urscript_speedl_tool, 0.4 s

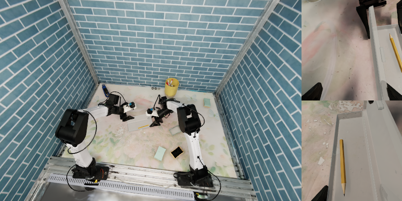R 7 840 480, -76 60 -26, -24 12 96, 71. L -130 782 522, 68 67 30, 24 17 -95, 82. Camera 861, 1 77 64, 100 -2 0

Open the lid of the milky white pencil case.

speedl(in_tool([0.001, 0.001, -0.002, 0.00, -0.01, 0.00]), a=5) # right
rq_move(66) # right
speedl(in_tool([-0.002, 0.008, 0.000, 0.00, 0.00, 0.00]), a=5) # left
rq_move(31) # left
